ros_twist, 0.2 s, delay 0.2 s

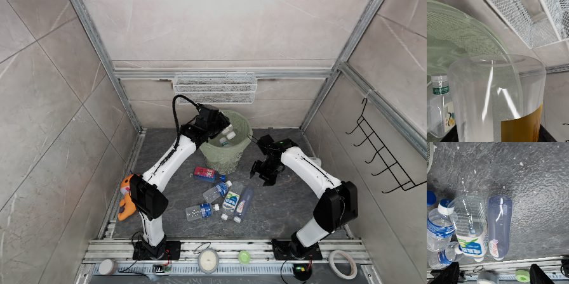R 266 -153 157, -6 24 -97, -46 -87 -19, 66. L 464 14 338, 73 -46 -50, 11 -65 75, 56. Camera -114 57 902, 64 0 -77, 0 -100 0

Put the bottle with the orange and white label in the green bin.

right_twist: {linear: {x: -0.004, y: 0.000, z: 0.002}, angular: {x: 0.00, y: 0.00, z: 0.00}}
right_gripper: {position: 0.067}
left_twist: {linear: {x: 0.001, y: -0.001, z: -0.003}, angular: {x: 0.00, y: 0.00, z: 0.00}}
left_gripper: {position: 0.032}
